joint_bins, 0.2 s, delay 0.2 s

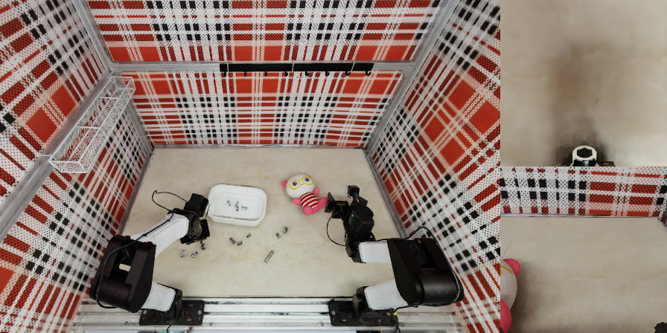R joints 3 85 16 57 5 -1, 379 -306 116, 97 -6 -22, -5 -100 4, 87. L joints -14 83 40 -36 -7 -30, 255 261 18, 21 8 -98, 29 -96 -1, 17. Camera -114 51 886, 64 0 -77, 0 -100 0

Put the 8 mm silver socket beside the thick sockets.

128 128 128 128 128 128 255 128 128 128 128 128 128 0
